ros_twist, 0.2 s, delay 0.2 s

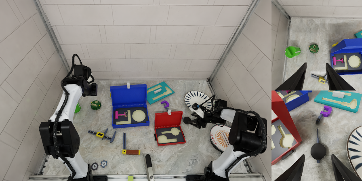R 349 -308 51, 37 61 -71, 83 -55 -5, 66. L 440 323 220, 53 1 -85, 2 -100 0, 49. Camera -122 66 886, 65 -1 -76, -1 -100 1

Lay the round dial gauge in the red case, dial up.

right_twist: {linear: {x: -0.025, y: -0.003, z: -0.016}, angular: {x: 0.01, y: -0.02, z: -0.71}}
right_gripper: {position: 0.067}
left_twist: {linear: {x: 0.000, y: 0.000, z: 0.000}, angular: {x: 0.00, y: 0.00, z: 0.00}}
left_gripper: {position: 0.050}
